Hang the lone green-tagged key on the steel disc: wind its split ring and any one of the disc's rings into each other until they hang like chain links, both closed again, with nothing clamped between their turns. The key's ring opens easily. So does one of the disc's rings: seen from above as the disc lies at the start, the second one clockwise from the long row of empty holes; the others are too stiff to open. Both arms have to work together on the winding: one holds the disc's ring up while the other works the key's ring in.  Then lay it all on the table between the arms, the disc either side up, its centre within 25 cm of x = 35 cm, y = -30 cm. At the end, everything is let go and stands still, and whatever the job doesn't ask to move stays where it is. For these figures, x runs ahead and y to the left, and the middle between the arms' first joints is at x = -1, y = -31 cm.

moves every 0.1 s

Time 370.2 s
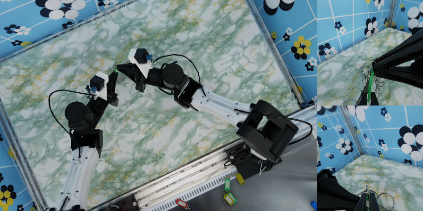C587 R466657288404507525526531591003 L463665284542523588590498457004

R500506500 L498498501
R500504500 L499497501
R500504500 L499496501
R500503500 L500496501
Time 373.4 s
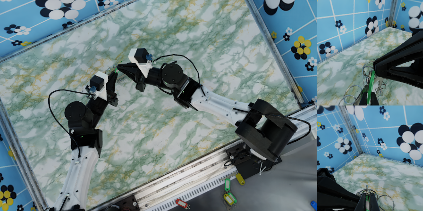C587 R466658288404507526527531591003 L462665285541524588591498458004

L500497500
L500497500
L500497500
L501497500
L500498500
L500497500
L500498500
L500498500
L500498500
L500498500
L500498500
L500498500
L500498500
L500498500
L500498500
L500498500
hold
L500498500
L500498500
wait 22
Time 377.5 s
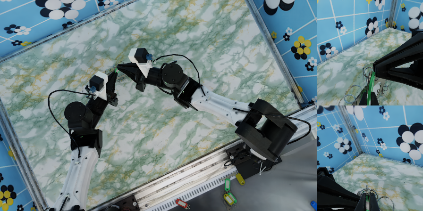C587 R466658288404507526527531591003 L462664285541523588591498458004

L501500500499500500514
L500500500500500500506
R500497500 L501504499
R502489504503502503498 L502524497491501499500
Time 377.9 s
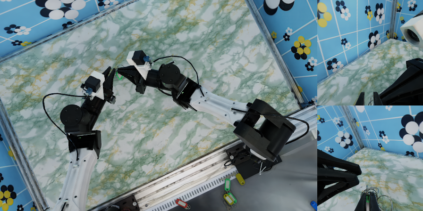C587 R465663286403512523526533591003 L462654286541513591591505459010

R503485507503503505498 L502539496486501498500
R503484507504503505498 L502540496486501498500
R503484506504503505498 L501537496487501498500
R502486505503502504498 L500533494489501499500
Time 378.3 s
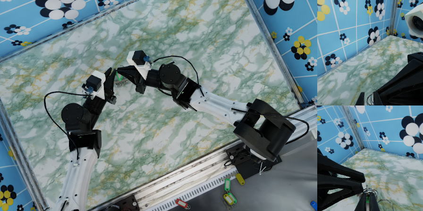C587 R465662286403511523526533591003 L462658286541517590591502458010

R502488504503502504498 L499525492491501499500
R502490503502502503498 L498516491494501499500
R501489501502501503498 L498513490495501499500
R500489501502500503498 L499510492496501499500
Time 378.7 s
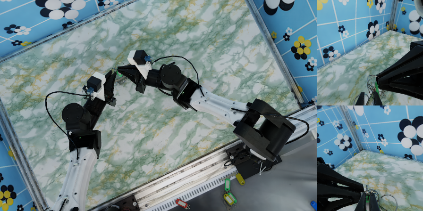C587 R465661287404509525527532591003 L461663284541521589591499458010

R500491500 L500506494497501500500
R500494499 L501500496
R500497499 L501498497
R500497499 L501498497
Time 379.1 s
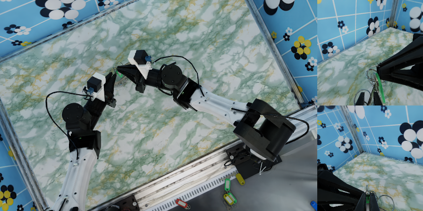C587 R465660287403508525526532591003 L461664284541523588591498459010

R500497499 L501497497
R500497499 L501496497
R500498499 L501496498
L501496498
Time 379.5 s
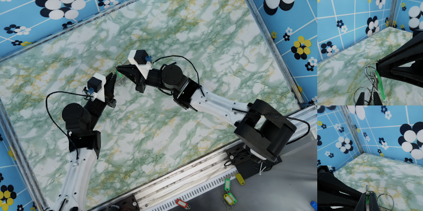C587 R465659287403507525526531591003 L461665283541524588591498458010

L501495498
L500495499
L500496500
L500498500
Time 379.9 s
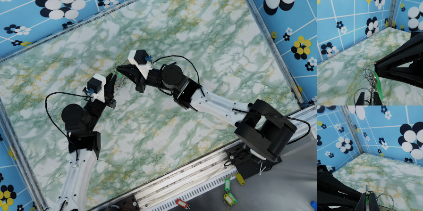C587 R465659287403507525526531591003 L461664283542523588590498457010

hold
hold
hold
hold
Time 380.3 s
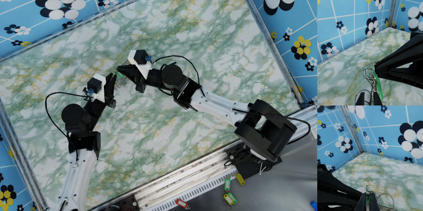C587 R465659287404508525526532591003 L461664283542523588590498457010

hold
hold
hold
hold
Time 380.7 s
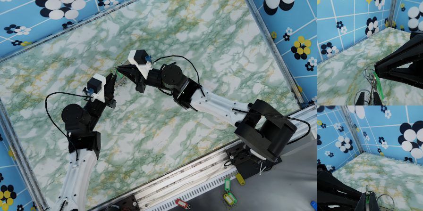C587 R465659287404508525526532591003 L461664283542523588590498457010

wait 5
R500500500502505498498
R500502500503510495498
R501503501505514493498
R500505499506516492498
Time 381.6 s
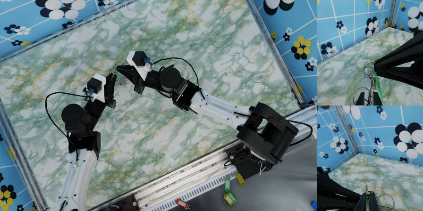C587 R465658287406510532534529590003 L461664283542523588590498457010

R502508501507518491498
R504511503507520491498
R505511504507520490498
R505510504507520490498
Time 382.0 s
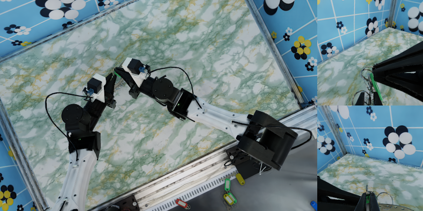C587 R464659286413513547549521585003 L461664283542523588590498457010

R506508504506515492498
R506505506504511495498
R506503506503507497498
R504502505502505498498
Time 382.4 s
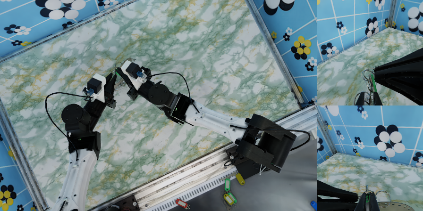C587 R465660287418515555557516580003 L461664283542523588590498457010

R503502502502503498498
R502502501502502498498
hold
hold
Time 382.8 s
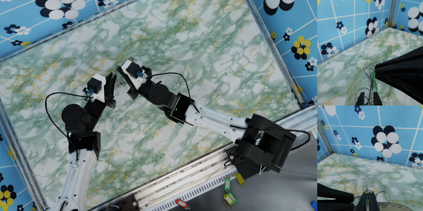C587 R465660287419515557559514579003 L461664283542523588590499457010

R500501499
R500502499
hold
hold
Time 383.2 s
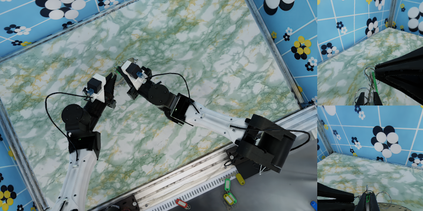C587 R465660287420515557559514579003 L461664283542523588590499457010

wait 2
L500500501492499503500
L500500501485499507500
L501500502479500510500
L502500501476500512500
